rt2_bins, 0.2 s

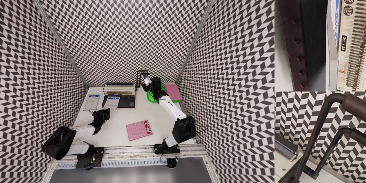R 465 -158 320, 89 35 -30, 43 -86 28, 54. L 339 196 95, 90 -18 -39, 39 -3 92, 2. Camera -126 -61 883, 65 -3 -76, -5 -100 0

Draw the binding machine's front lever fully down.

0 162 130 136 56 105 161 99 128 128 128 128 128 128 255
